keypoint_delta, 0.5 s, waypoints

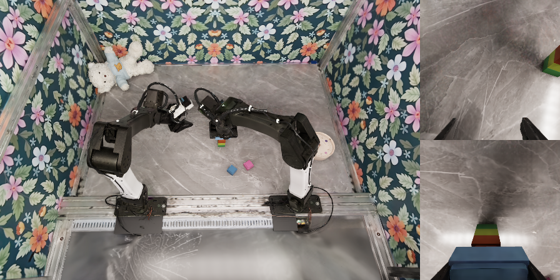R 50 872 474, 1 98 22, 100 -2 4, 63. L -101 872 548, 71 64 30, 40 -2 -92, 60. Camera 959, 0 89 46, 100 0 0

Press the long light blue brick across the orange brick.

R498501499541499502460501498 L500500500502499496498500504
